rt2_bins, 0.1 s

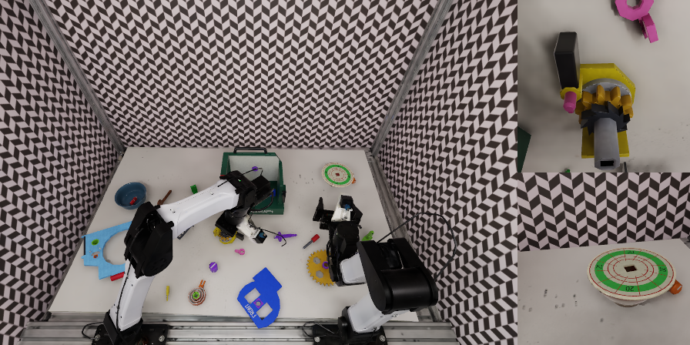R 368 -307 134, 99 -13 -10, -13 -99 -3, 94. L 302 44 97, 12 25 -96, -86 51 3, 43. Camera -109 -52 870, 64 0 -77, 0 -100 0

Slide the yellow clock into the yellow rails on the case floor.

0 128 128 128 128 128 128 0 128 129 125 128 128 128 138
